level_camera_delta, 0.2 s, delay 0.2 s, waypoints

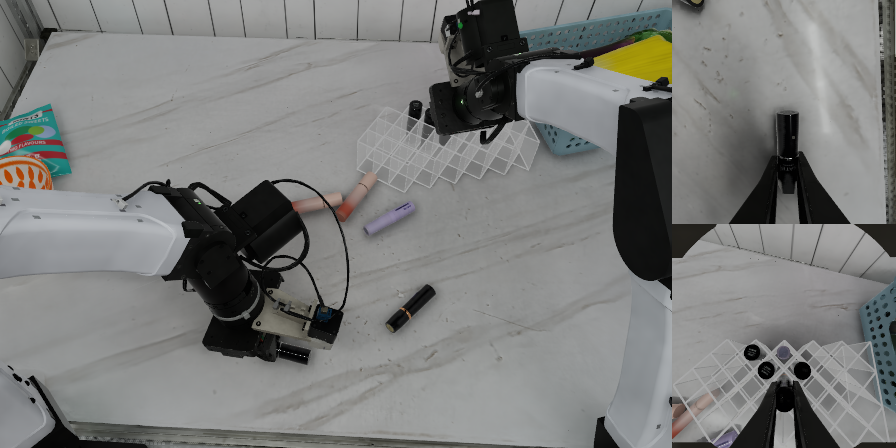R 160 635 635, -13 79 60, 98 0 22, 19. L -89 712 314, 24 97 -7, -26 0 -97, 20. Camera 728, -1 82 57, 100 1 0

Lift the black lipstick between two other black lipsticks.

R500508498497500500493 L499500499500500500491
